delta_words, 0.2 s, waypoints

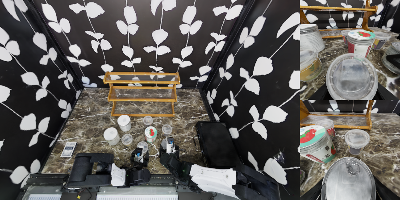R 113 755 251, -13 50 85, 99 4 13, 74. L -38 767 232, 21 25 95, 98 -2 -21, 58. Camera 797, 1 77 64, 100 -1 0

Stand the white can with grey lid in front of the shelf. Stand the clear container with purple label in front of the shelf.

R right 10 down 7 near 1 cw 1 tipright 3 close 14 L left 4 down 5 near 1 tipleft 2 close 15
